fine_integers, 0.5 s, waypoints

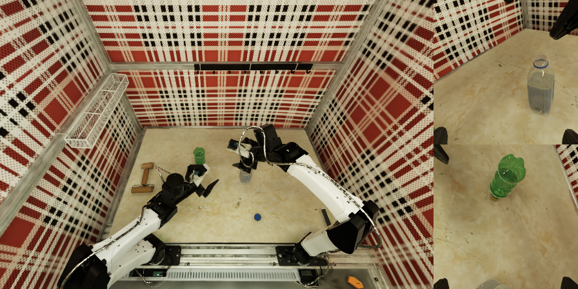R 327 -36 274, 42 59 -69, 91 -26 33, 85. L 272 84 221, 68 -71 -19, -74 -65 -18, 88. Camera -110 53 883, 63 0 -77, 0 -100 0
32704,-3609,27442,-20674,-17773,-11362,8537,27158,8414,22103,19018,-10329,16932,8780

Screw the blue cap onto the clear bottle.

27060,-8374,23201,-20310,-20795,-8077,8054,28743,4758,18980,18635,-8992,16775,9362
